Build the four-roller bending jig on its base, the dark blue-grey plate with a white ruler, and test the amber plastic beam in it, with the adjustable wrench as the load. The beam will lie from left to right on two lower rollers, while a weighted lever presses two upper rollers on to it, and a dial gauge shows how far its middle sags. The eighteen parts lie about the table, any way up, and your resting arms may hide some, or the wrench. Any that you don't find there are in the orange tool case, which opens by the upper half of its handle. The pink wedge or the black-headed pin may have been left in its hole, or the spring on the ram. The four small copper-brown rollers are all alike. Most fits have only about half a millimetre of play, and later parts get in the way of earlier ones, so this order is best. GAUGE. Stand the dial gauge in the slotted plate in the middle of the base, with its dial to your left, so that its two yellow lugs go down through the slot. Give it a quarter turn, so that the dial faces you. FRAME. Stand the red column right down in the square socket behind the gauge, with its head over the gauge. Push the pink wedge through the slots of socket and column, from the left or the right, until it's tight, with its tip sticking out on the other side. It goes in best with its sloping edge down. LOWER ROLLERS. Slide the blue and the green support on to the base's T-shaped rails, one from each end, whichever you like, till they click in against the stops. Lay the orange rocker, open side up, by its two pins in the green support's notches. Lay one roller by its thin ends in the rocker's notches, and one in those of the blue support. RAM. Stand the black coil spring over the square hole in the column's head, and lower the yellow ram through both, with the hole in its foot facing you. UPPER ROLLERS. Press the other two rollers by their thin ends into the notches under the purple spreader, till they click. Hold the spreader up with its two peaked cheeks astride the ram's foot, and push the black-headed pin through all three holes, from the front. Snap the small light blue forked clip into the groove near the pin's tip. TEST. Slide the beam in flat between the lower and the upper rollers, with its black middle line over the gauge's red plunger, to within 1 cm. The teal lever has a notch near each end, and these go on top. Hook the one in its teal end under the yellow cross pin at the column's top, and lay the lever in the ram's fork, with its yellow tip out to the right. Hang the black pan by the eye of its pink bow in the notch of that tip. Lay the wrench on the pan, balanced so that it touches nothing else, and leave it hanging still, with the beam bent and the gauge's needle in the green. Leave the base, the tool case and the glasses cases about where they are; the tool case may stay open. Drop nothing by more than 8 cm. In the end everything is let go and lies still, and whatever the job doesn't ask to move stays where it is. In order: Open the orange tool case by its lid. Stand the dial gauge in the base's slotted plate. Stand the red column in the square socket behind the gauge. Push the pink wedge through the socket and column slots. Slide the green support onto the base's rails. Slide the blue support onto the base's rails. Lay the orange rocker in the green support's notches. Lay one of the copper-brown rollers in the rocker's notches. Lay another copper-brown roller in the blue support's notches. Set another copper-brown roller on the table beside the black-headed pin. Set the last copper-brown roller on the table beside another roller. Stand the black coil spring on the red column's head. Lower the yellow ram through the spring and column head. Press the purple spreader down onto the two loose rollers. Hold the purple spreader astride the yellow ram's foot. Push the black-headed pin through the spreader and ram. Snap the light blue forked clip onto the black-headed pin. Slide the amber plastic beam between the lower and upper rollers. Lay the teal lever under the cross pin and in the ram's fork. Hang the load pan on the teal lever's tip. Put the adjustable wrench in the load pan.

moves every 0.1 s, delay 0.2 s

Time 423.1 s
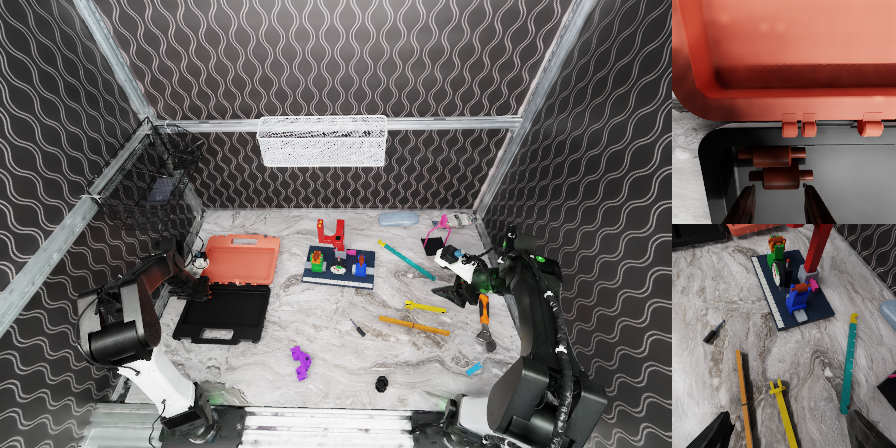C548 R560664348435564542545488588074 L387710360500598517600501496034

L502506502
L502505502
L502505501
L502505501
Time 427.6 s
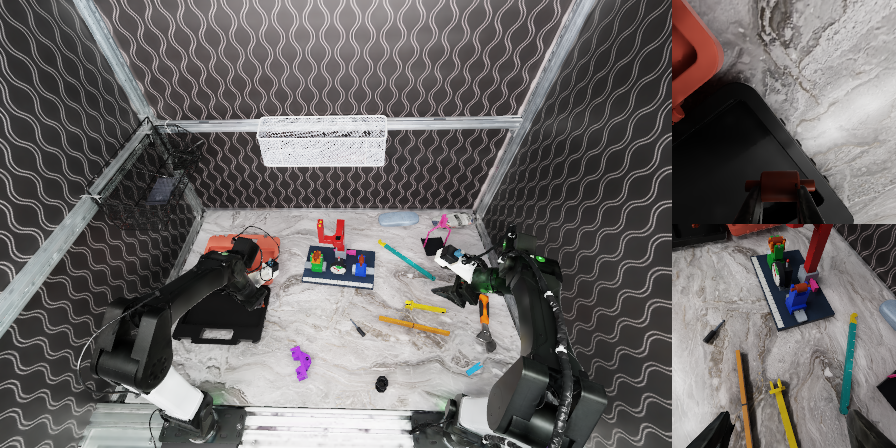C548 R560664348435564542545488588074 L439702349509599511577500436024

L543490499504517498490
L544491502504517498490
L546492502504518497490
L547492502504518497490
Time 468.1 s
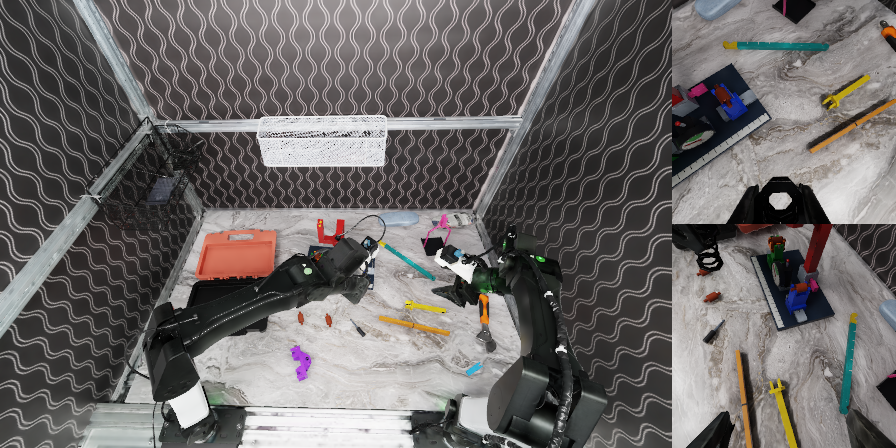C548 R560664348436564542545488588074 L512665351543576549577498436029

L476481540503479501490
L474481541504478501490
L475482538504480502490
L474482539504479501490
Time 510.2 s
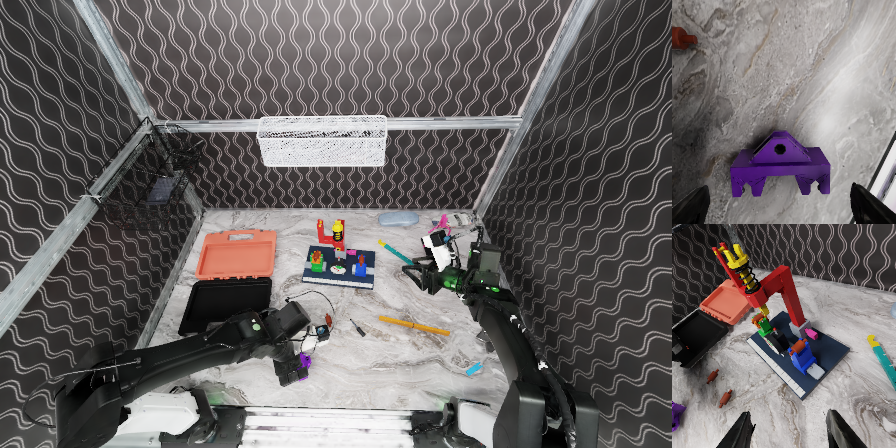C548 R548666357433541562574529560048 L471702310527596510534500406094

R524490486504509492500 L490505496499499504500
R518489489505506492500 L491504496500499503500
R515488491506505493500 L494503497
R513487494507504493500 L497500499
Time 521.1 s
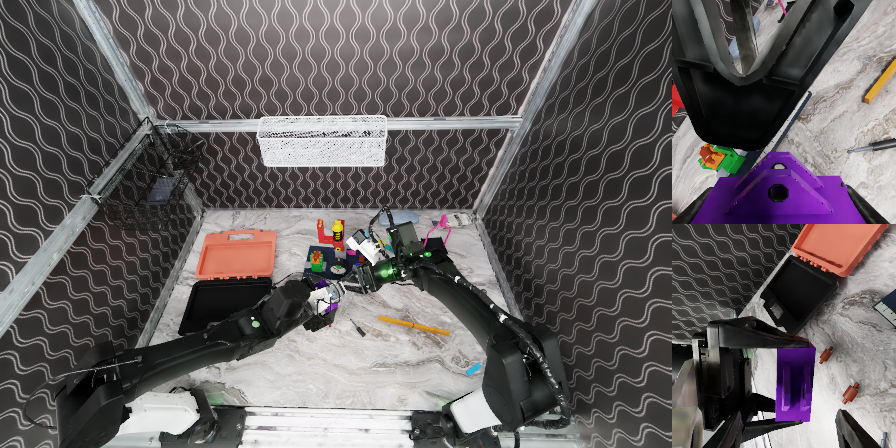C548 R499664346411546503537566566060 L491676343554554565548544424079

L503481507505500494490
L502487503503500496490
L501493500
L501496498
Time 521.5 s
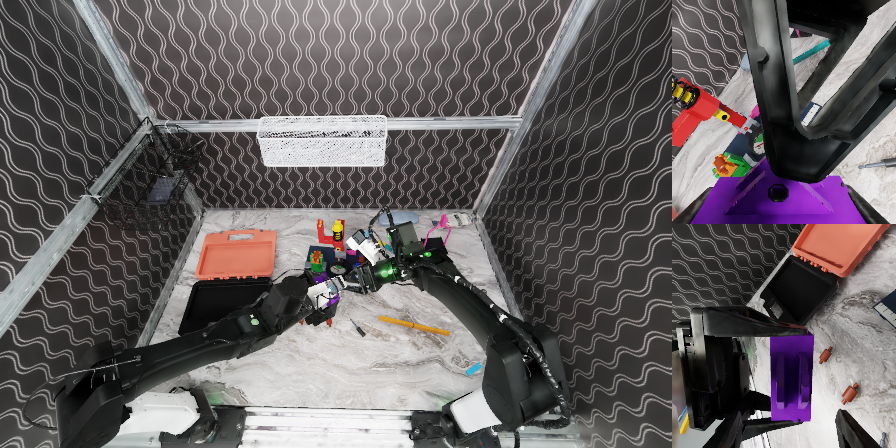C548 R499664346411546503537565566060 L492671346556547568551545427079

L500497498
L500498498
hold
hold
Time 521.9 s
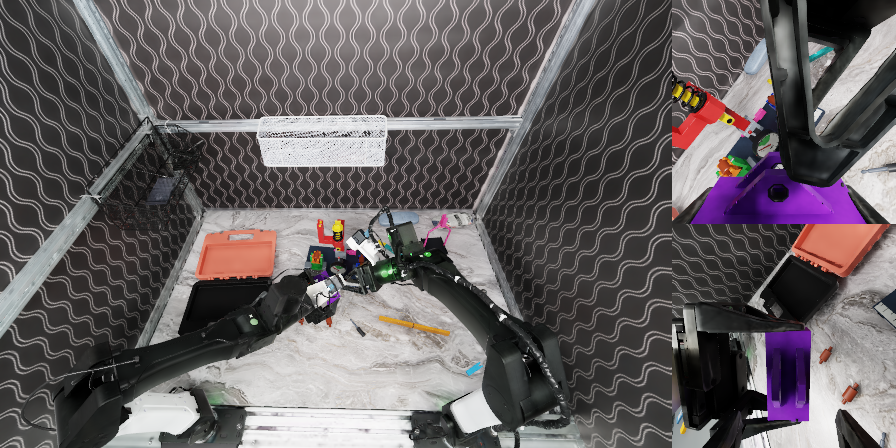C548 R499664346412546503537565566060 L492670346556546569552545427079

L500502499
L500502499
L500502499
L500502499
L500502500
L500502500
hold
L500502500
L499502500
L500502499
L500502500
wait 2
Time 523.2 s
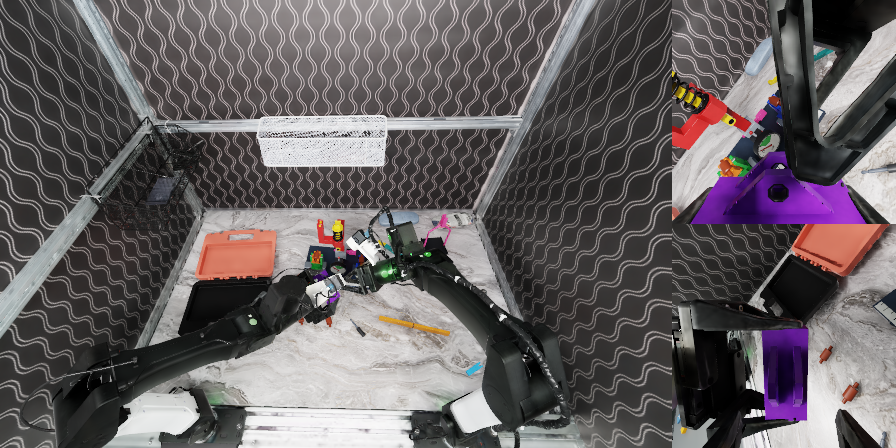C548 R499664346412547503537566566060 L492670346556546569552545427079

hold
R498500500
R495500501
R493501501
R491502501
R493502503
R492503503
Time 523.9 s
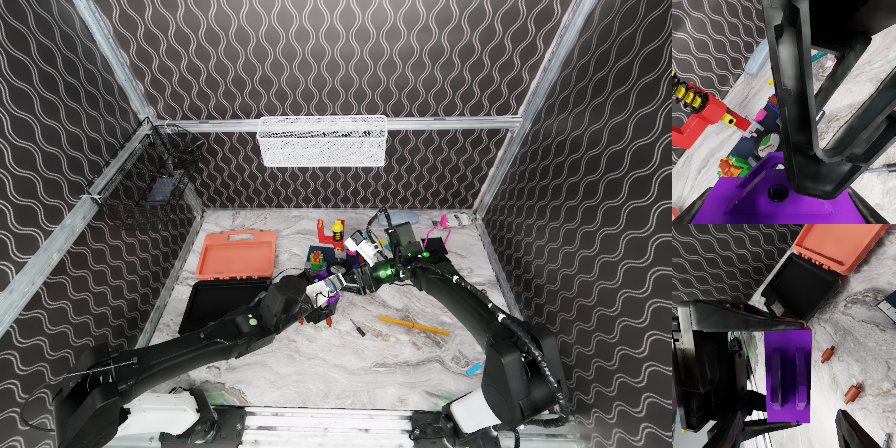C548 R497664345412547502536566566060 L492670346556546569551545427079

R492504504
R493504503
R493505503
R493506502
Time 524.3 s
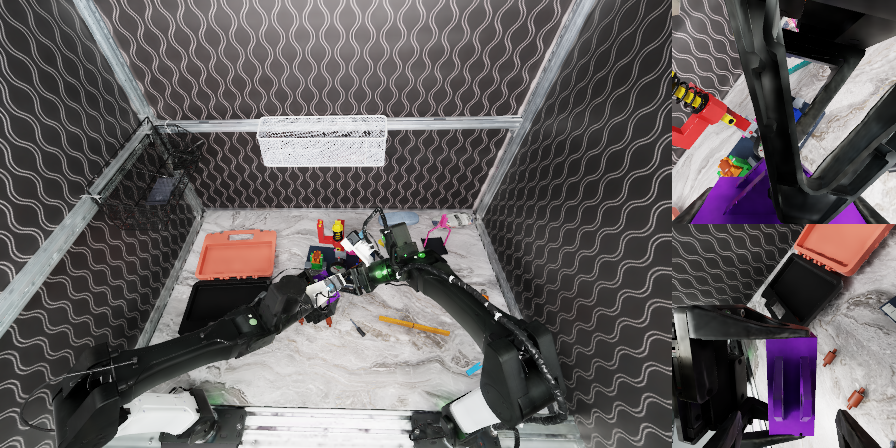C548 R495665345412547502536566566060 L492670346556546569552545427079

R493507502
R493508502
R493509501
R494509501
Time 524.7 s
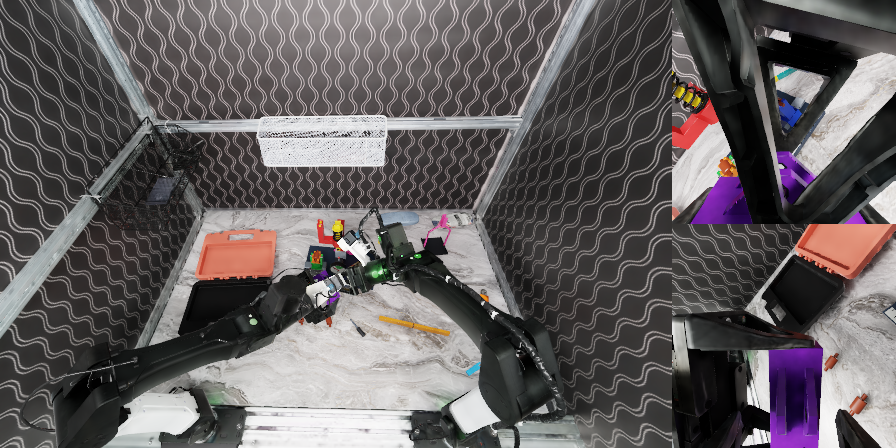C548 R493665346411546502536565567060 L492670346556546569551545427079

R494510500
R494511500
R495511500
R495512499
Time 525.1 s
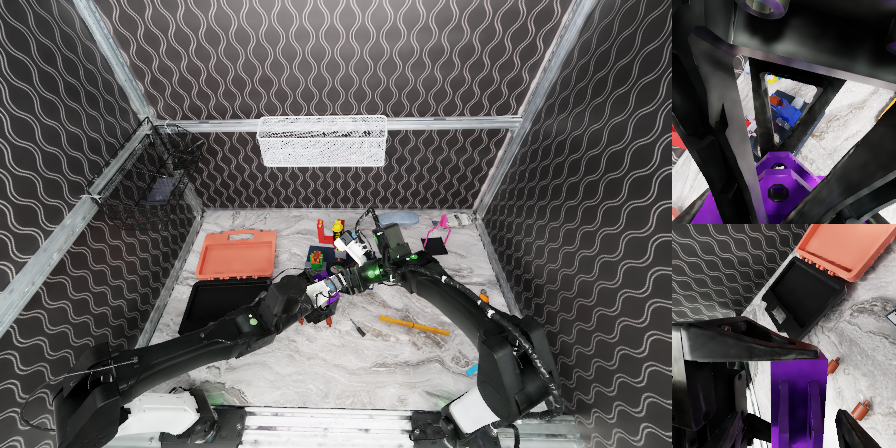C548 R491665346411546503536565567060 L492670346556546569551545427079

R495512499
R496511499
R498510500
R500508500
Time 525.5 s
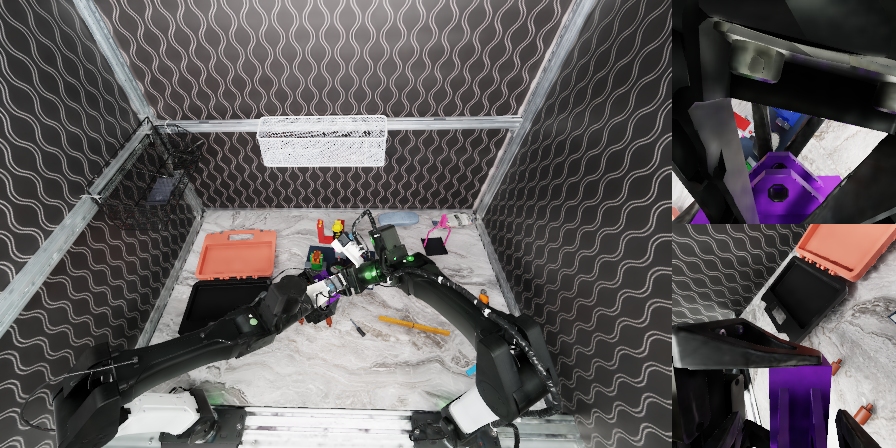C548 R489667346411546502536565567060 L492670346556546569551545427079

R500508500
R500508500
R501508499
R500507499
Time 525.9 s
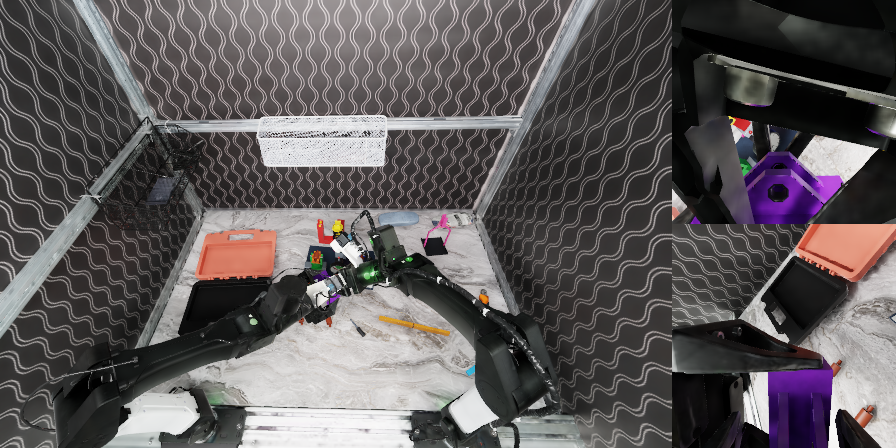C548 R489667346411546503536565567060 L492670346556546569551545427079

R500504500
hold
hold
hold
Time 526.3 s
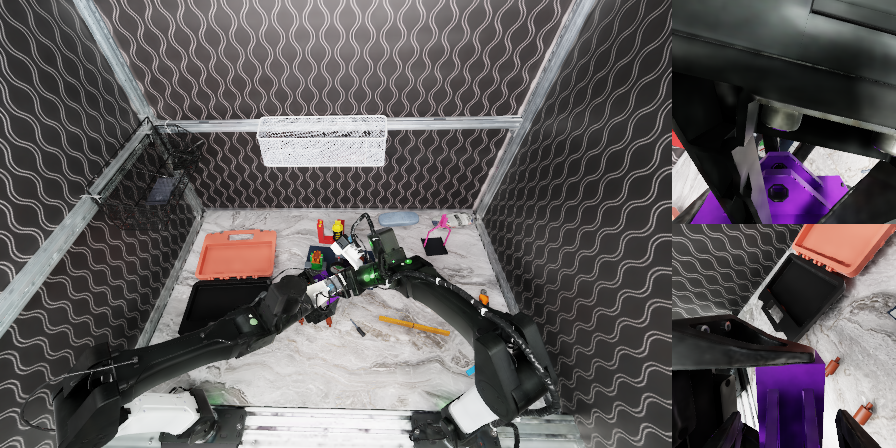C548 R489669346412547503537565566060 L492670346556546569551545427079

hold
hold
R500500499499499500460
R500500499499499500460
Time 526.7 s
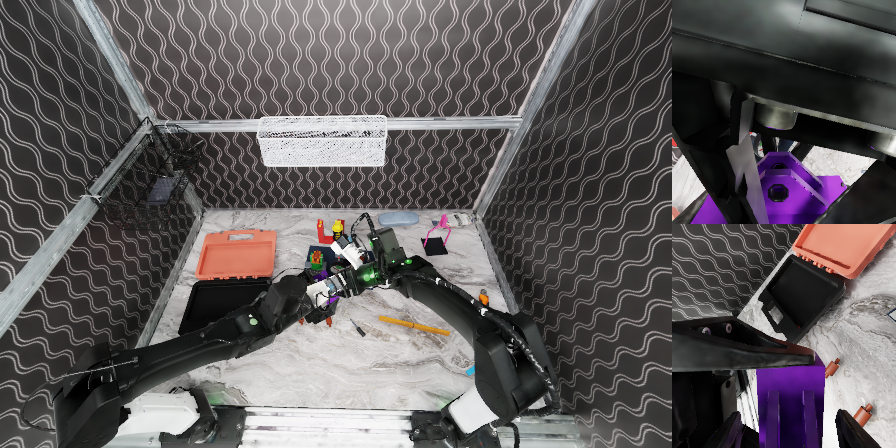C548 R489669346412547503537565566060 L492670346556546569551545427079

R500500499500499500460
R500499499500499501466
R500499499500499501466
R500499499500499501466
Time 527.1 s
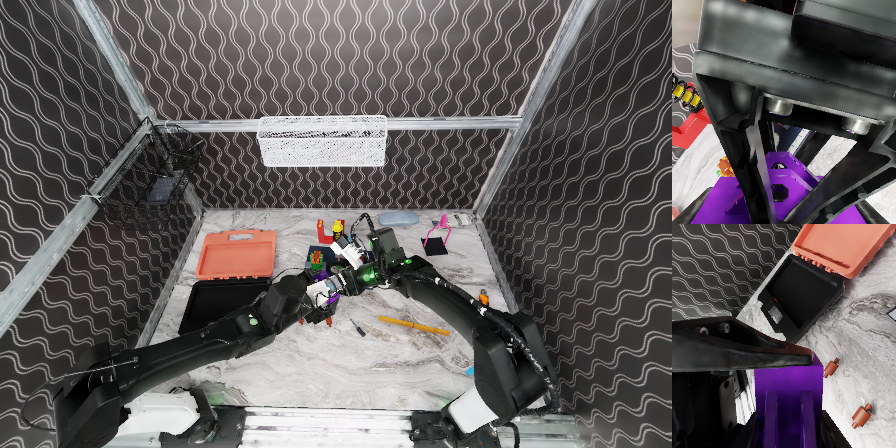C548 R489669346412547503537565566036 L492670346556547569551545427079

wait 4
L500500500501500500515
L500500500500500500516
L500500500500500500514
hold
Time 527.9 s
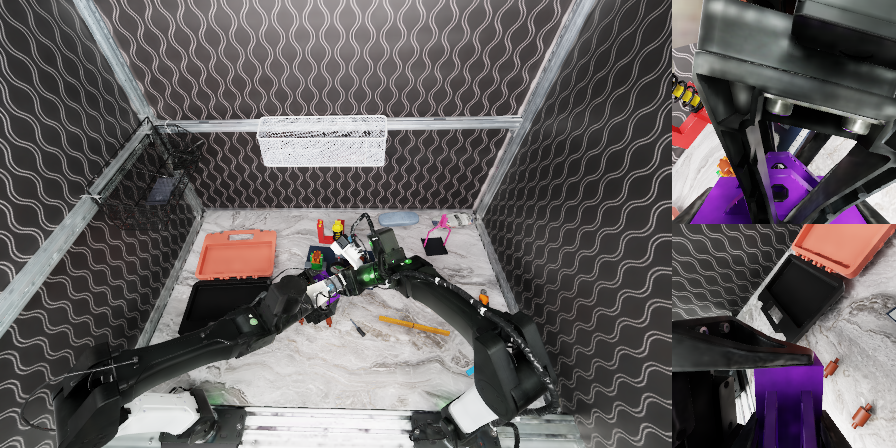C548 R489669346411546502536566566036 L492670346556546569552545427093

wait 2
L498500496
L496501493499500501500
L492498489
L487496484
L484493481
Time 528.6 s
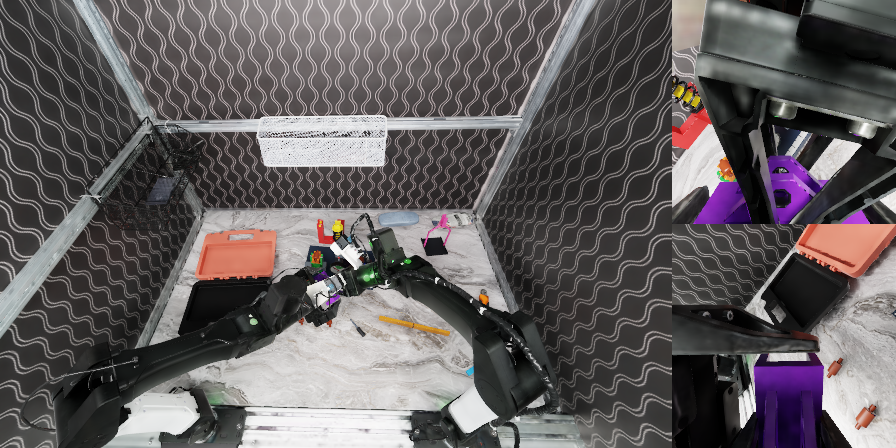C548 R489669345411546502535566566036 L492670346556546569551545427094

L482496480
L483504483497499503500
L485510486497498504500
L480513492496495504500
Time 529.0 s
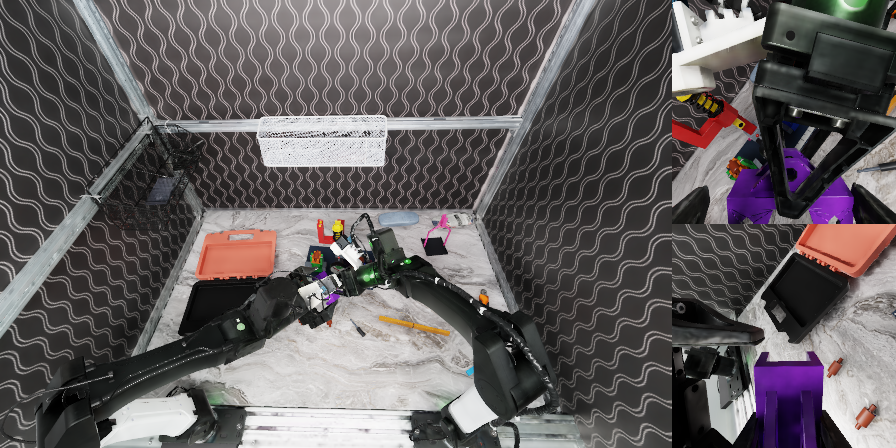C548 R489669345411546502535566566036 L489662341558542569552546428094

L475514497496492503500
L462514501497487501500
L453514502497483500500
L455513503497484500500
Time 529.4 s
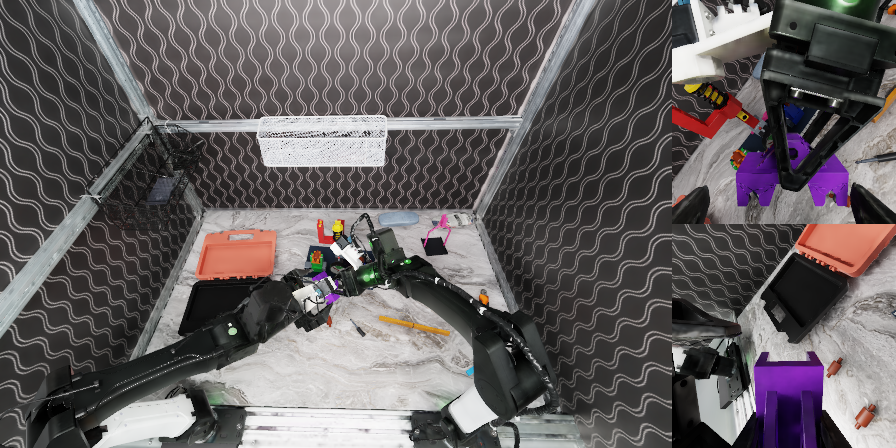C548 R489669346411546502536566566036 L483663340554543572556546431094

L454511503497483499500
L452513504497482499500
L452515503496482500500
R501502497502498498490 L450515503497482500500
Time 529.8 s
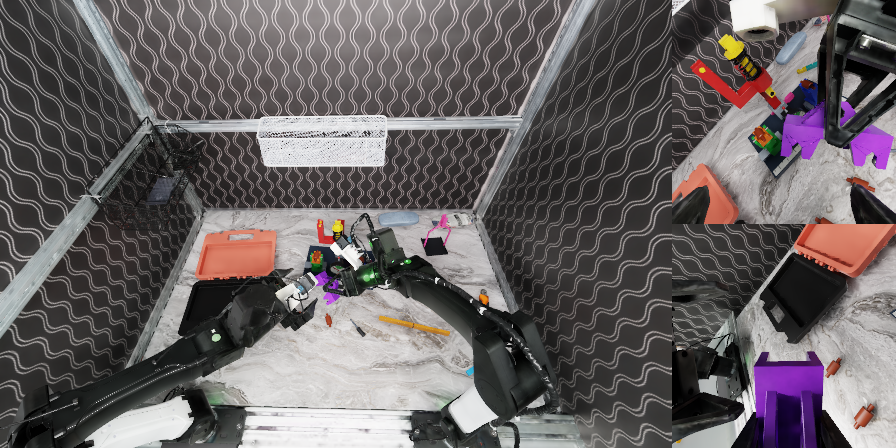C548 R489669346411546502536566566036 L471662342544540580568544441094

R501506495503496496490 L449514503497481499500
R502508494504495495490 L452515502496483499500
R501511492505492492490 L452514502496482499500
R499514489507489490490 L452514502496482499500
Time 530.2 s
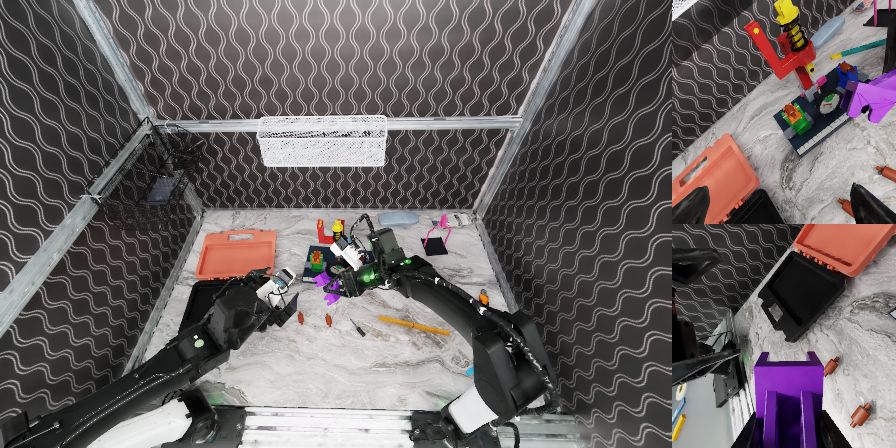C548 R490671345413549501536563569036 L457661345531538587578542454094

R498514489507488490490 L455516501496484499500
R497517489508486489490 L453516501496483499500
R497519489509485488490 L453515501497483498500
R497517490508487489490 L458515500497485498500
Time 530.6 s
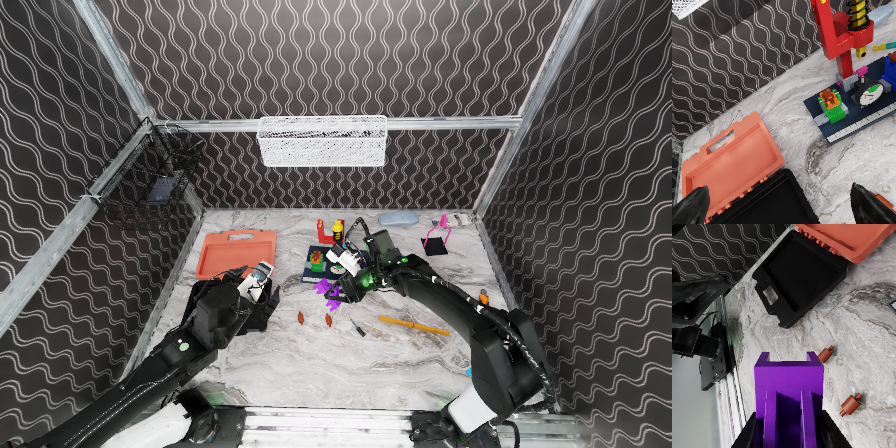C548 R490674342417556497534555576036 L446661347519537591585540466094

R497518488509486488490 L457515500497485498500
R498519487510484487490 L457514501497484498500
R498515491508487489490 L467515500496488498500
R498517490509486488490 L473515499496490498500
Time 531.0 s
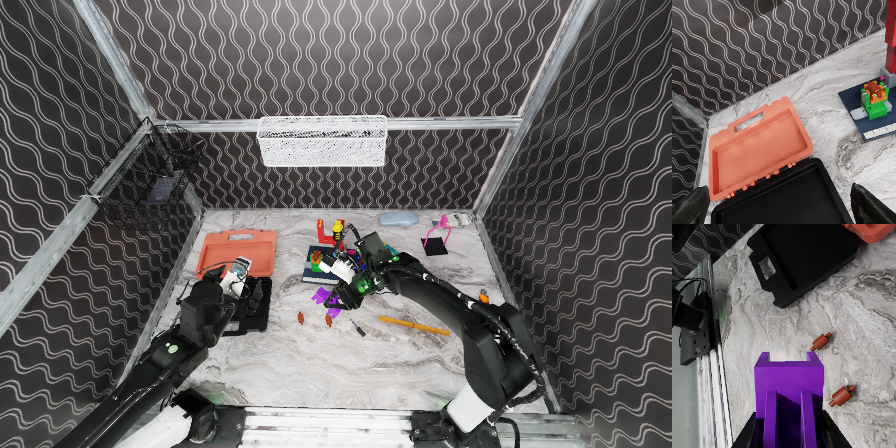C548 R489679339425565492529544585036 L432660350503535593591538483094

R498520489510485486490 L474515498496491498500
R497522487511483484490 L476515498496492498500
R497524486512482483490 L482515497496494498500
R499525486512482483490 L492515496496497499500
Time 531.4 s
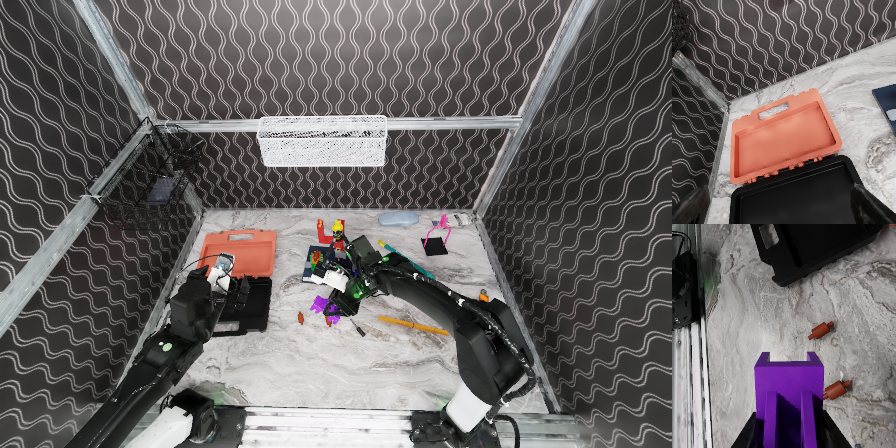C548 R487685335434575489520531593036 L422660351492535593593537494094

R500525487512481483490 L497515495496499499500
R500525487512481482490 L498515495496499499500
R499525488513481482490 L498515495496499499500
R500524487513482482490 L498515495496499499500
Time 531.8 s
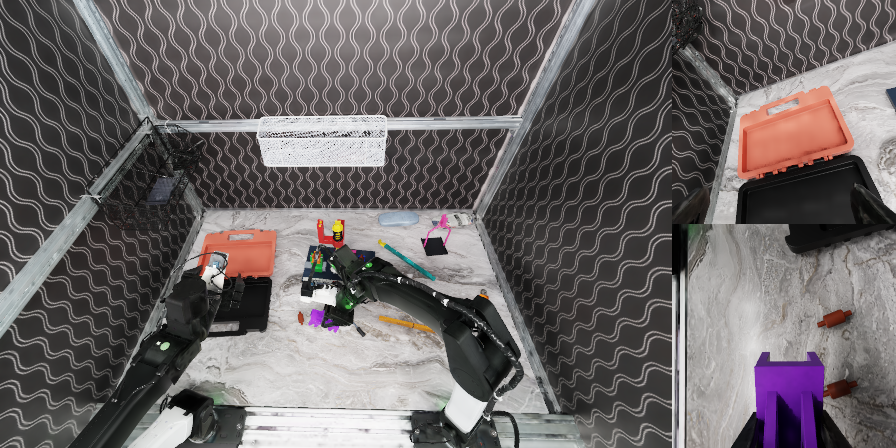C548 R486692331449585488505517598036 L421660351490535593593536496094

R500523488512483483490 L498515495496499499500
R502516493508488487490 L498513496497500500500
R502515494507490488490 L499508497
R501513495506491489490 L499503499
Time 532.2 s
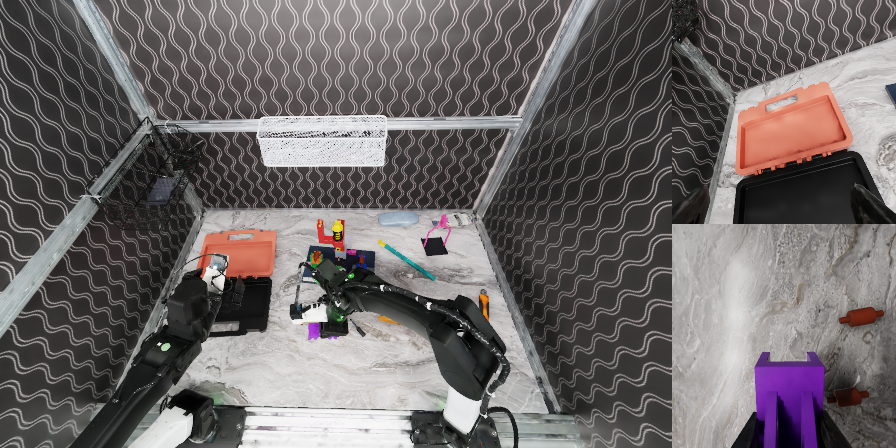C548 R484699326463593492489505599036 L421663350490538592593536495094

R499511494505491491490
R498511493504493492490
R500511495502495493490
R500511495501496494490
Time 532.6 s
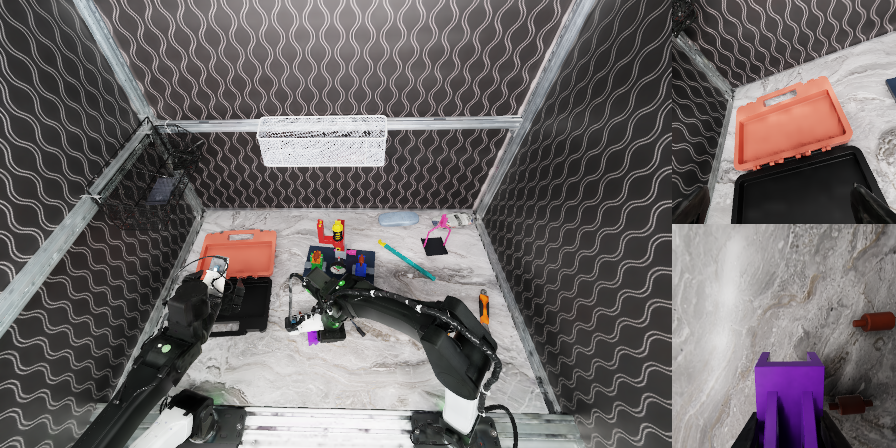C548 R484702325470595495481499598036 L420664350490538592593535495094

R500512495500496495490
R501512494499497495490
R501512494499498496490
R502511494498499496490
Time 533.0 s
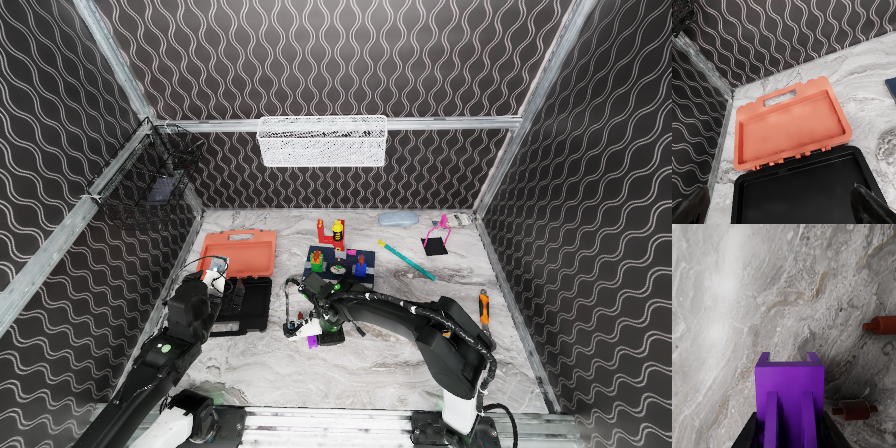C548 R483704324473596496478498597036 L420664350490538592593535495094

R503510494498499496490
R503510494498499496490
R504509494498499496490
R504509494497499496490
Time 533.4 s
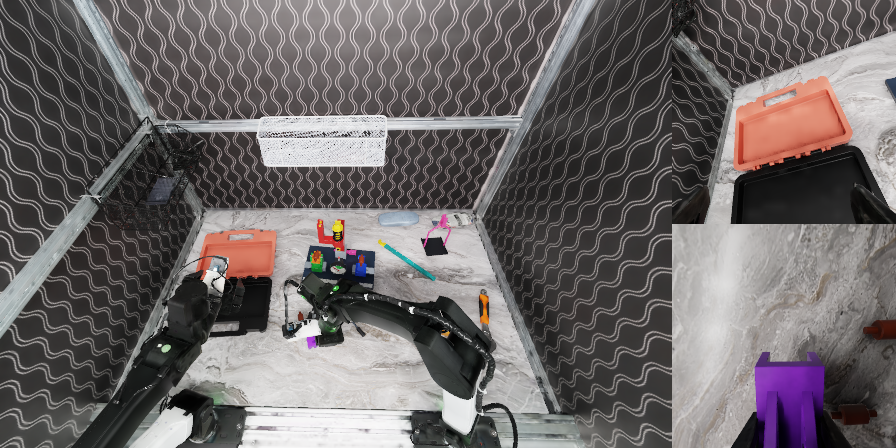C548 R483704324473596497477497597036 L420664350490538592593535495094

R504509494497499496490
R504508494497499496490
R503504495498500497490
R502501497
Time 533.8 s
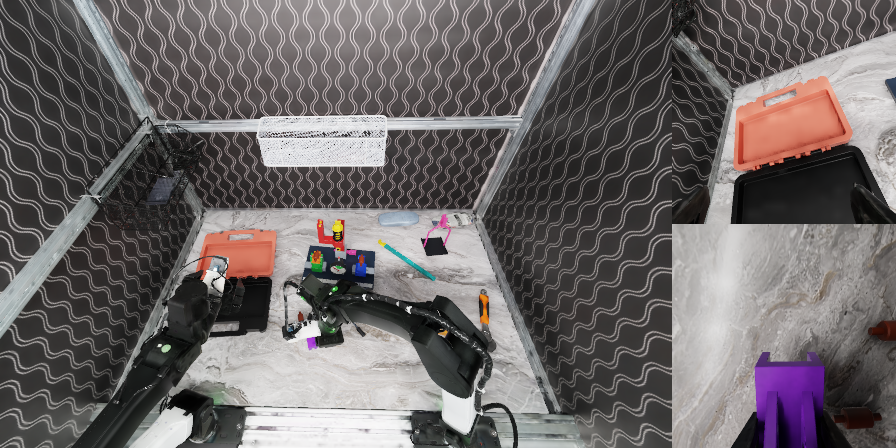C548 R483706324475597496477498597036 L420664350490538592593535495094

R502499499
hold
hold
hold
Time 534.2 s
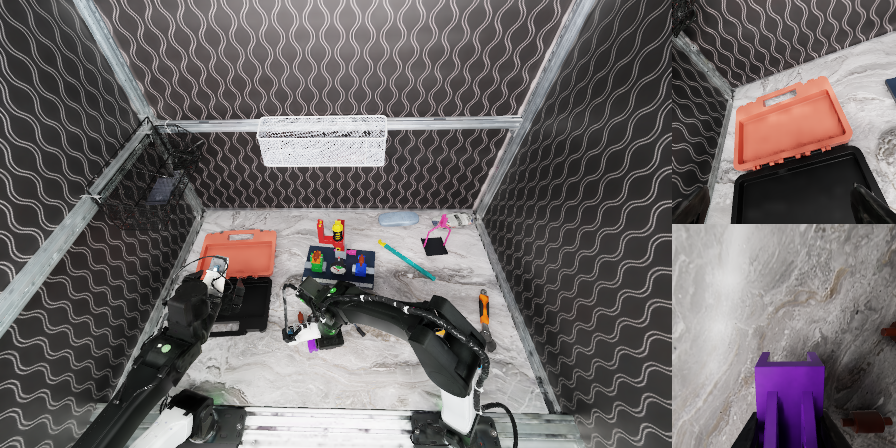C548 R484707323477597494476500597036 L420664350490538592593535495094

R499499501
R498499502
R498499502
R498499501
R498499501
R498498501
R498498501
R498499501
hold
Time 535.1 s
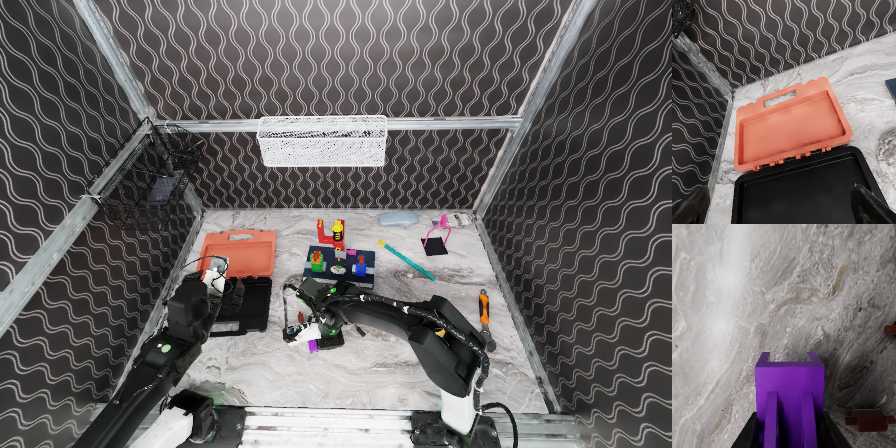C548 R484706323477597494476500597036 L420664350490538592593535495094

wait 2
R500500505500499501490
R500500510500498501490
R498501519500497501490
R498501524499496501490
R498501527498495500490
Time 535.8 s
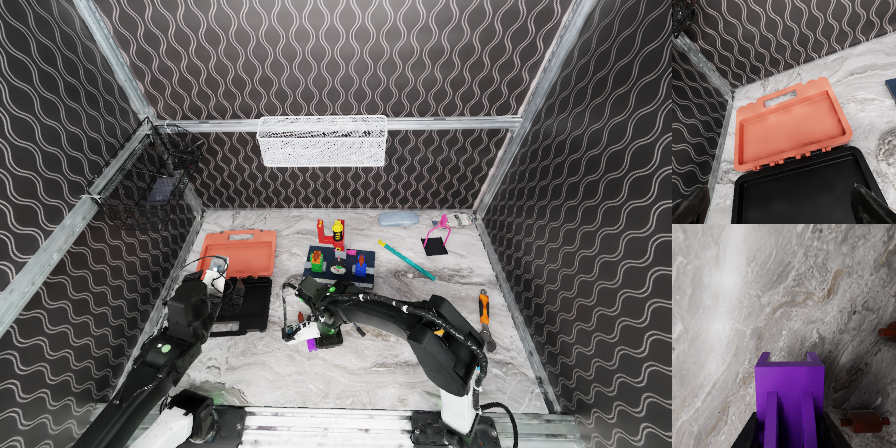C548 R483706325476597495476499597036 L420664350490538592593535495094

R499501523498495500490
R500501514497495500490
R501501508497495500490
R502502506497495500490
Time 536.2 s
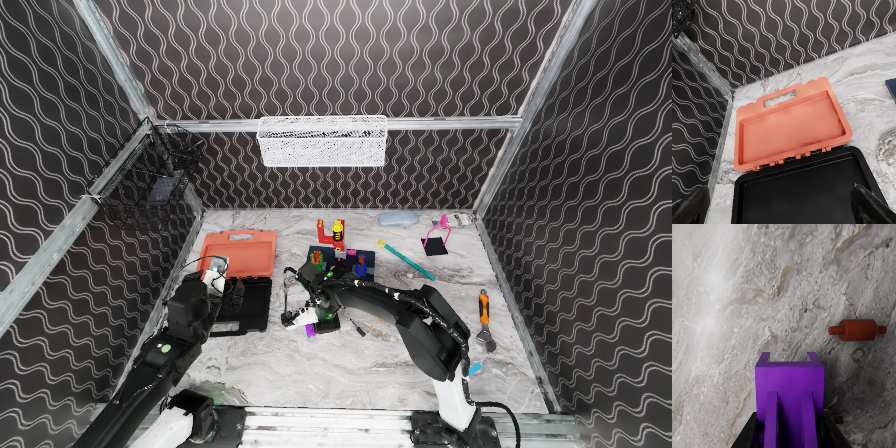C548 R481707335476597496475498597036 L420664350490538592593535495094

R501502506497496501490
R501502506497497501490
R501501506497497501490
R500502505497497501490
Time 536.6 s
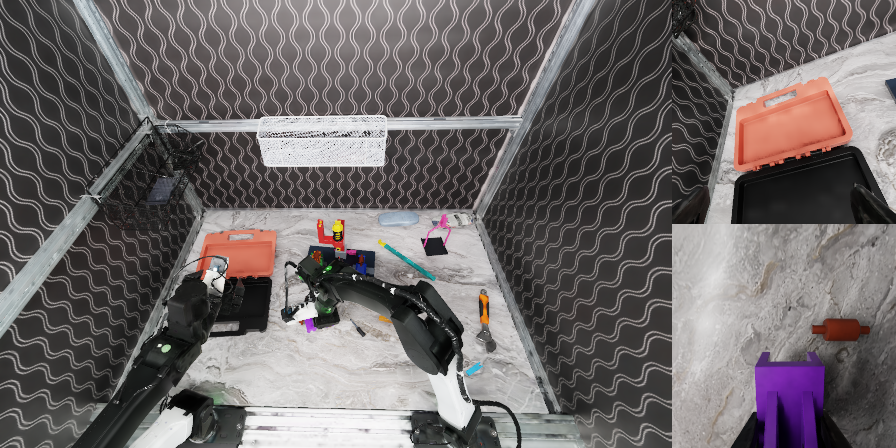C548 R481707338477597495473498596036 L420664350490538592593535495094

R500504504497498501490
R501505502497498501490
R502504499497498501490
R502502498498498501490
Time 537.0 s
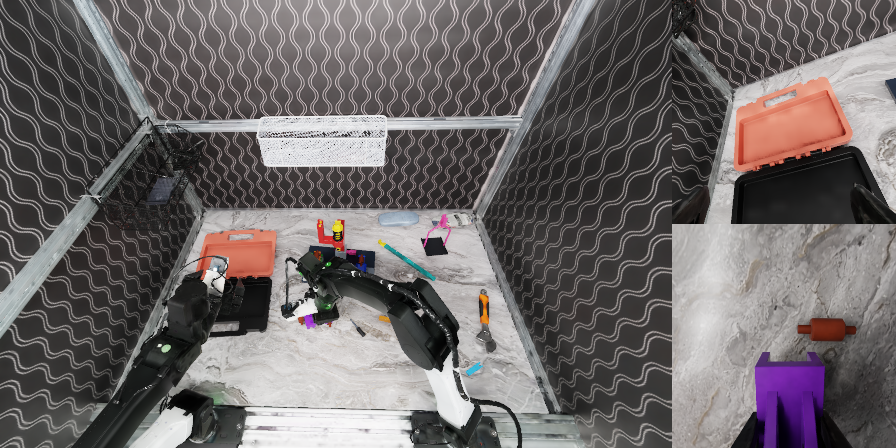C548 R480708340476597495472498596036 L420664350490538592593535495094

R501500498498499501490
R501500498498499501490
R501500498
R501500499
R502500499
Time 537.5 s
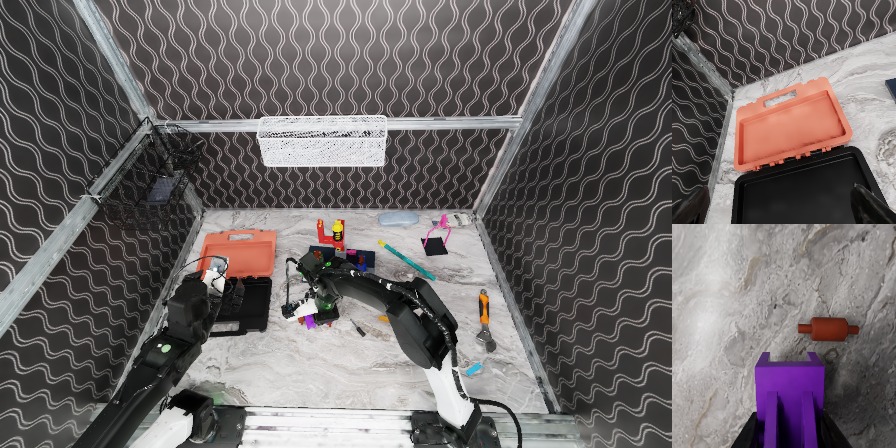C548 R480709340476597494472499596036 L420664350490538592593535495094

R501501499
R501501498
R501501498
R501501498
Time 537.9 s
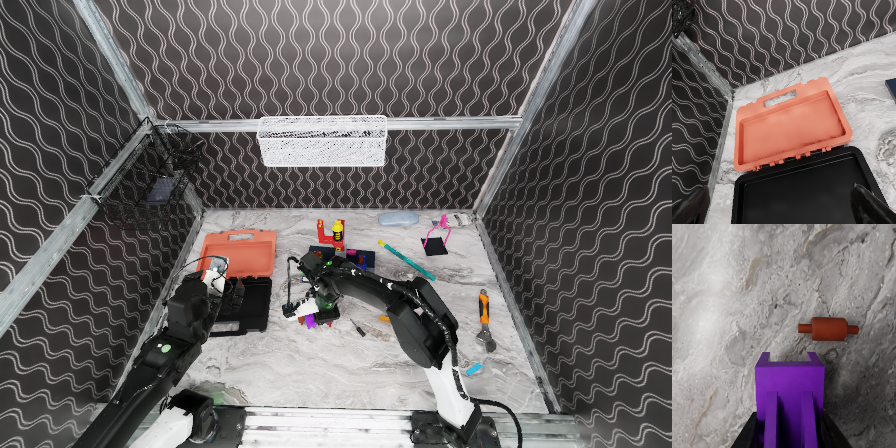C548 R480709340475597493471500596036 L420664350490538592593535495094

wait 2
R501502499
R501502499
R501503500
R501505500499500499490
R501506500
R501507499
R500506500
R500506500499500499490
R500507500
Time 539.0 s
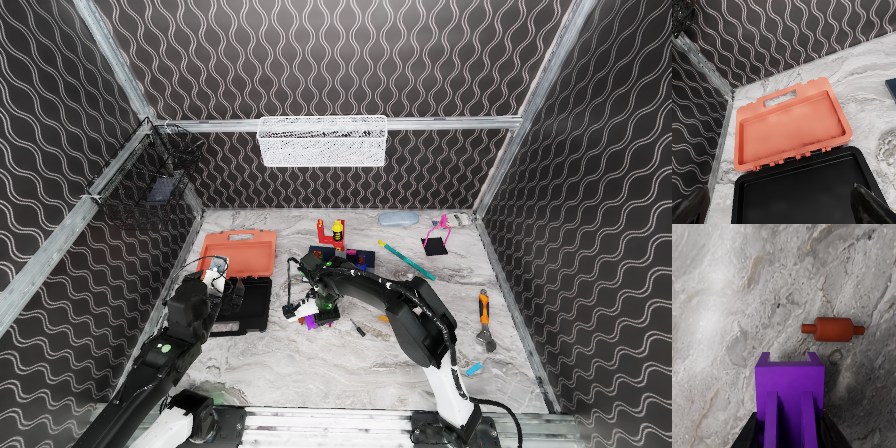C548 R481710340476597492471501596036 L420664350490538592593535495094

R500507500
R499507501
R499507501
R500509500499500499490
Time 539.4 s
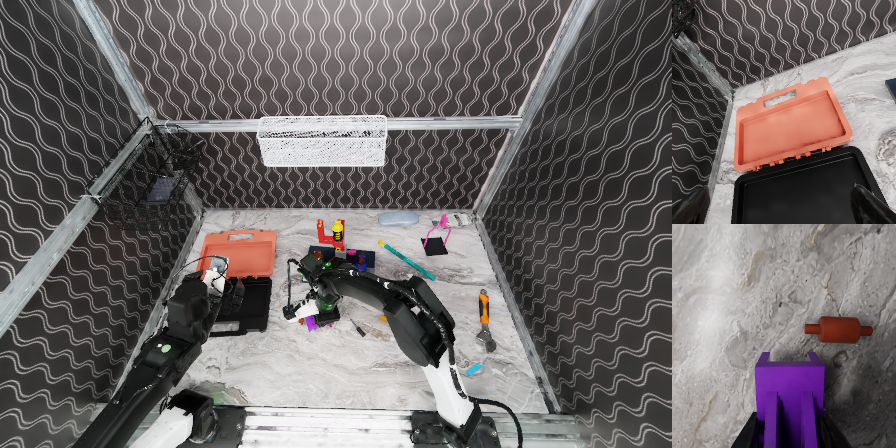C548 R481711340477597491471502596036 L420664350490538592593535495094

R501511500
R502512499499500499490
R503512498499500498490
R503514498
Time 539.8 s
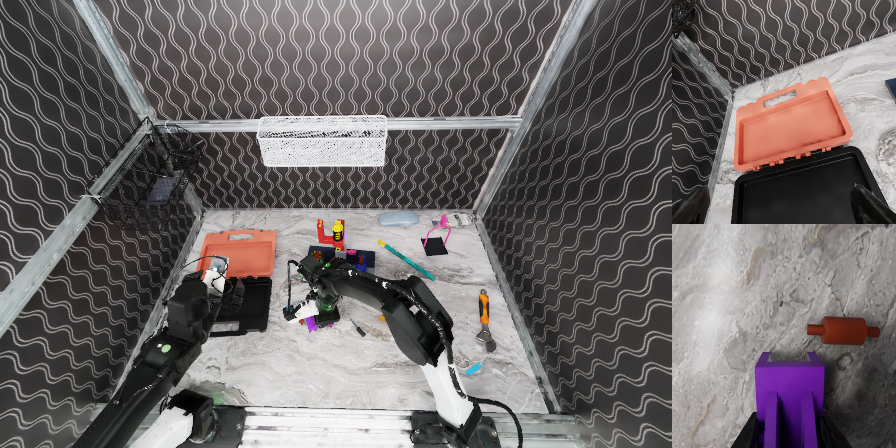C548 R481712339478597490471503596036 L420664350490538592593535495094

R505517497498500497490
R506519497497500497490
R506520496497500496490
R505515497498500497490
R506515497498500496490
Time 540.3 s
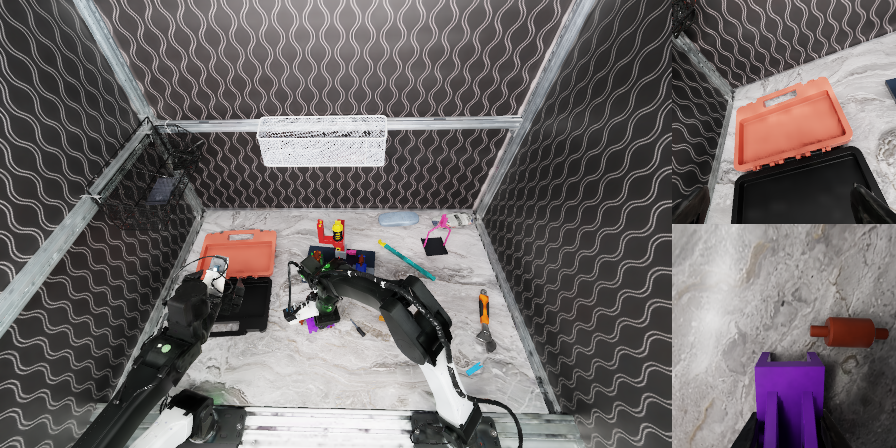C548 R481714339478597490471504596036 L420664350490538592593535495094

R506515497498500496490
R506515497498500496490
R506515497498500497490
R506515497498500496490
R506515497498500497490
R506515497498500497490
R503506499500500498490
R500497501501500500490
R501493501
R502489500500500499490
R502480500
R501471500
R494463507502501501490
R488458512503502502490
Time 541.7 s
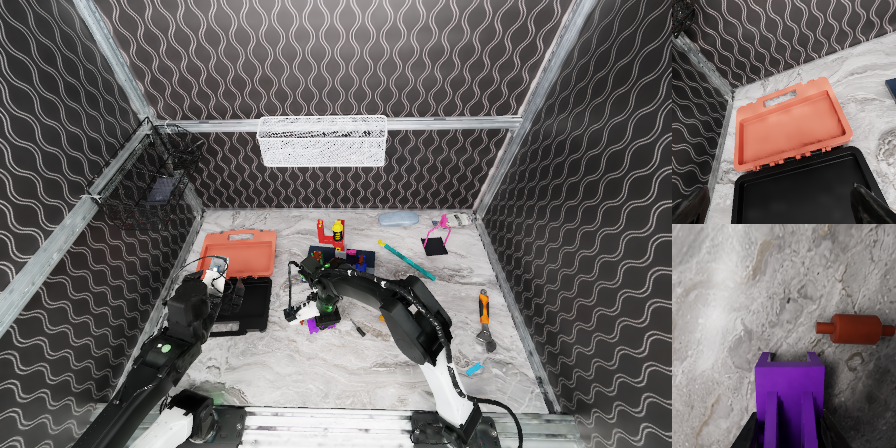C548 R482712338480597488471506596036 L420664350490538592593535495094

R484467516504503503490
R485480516504503503490
R489494512502503501490
R494499508501503500490
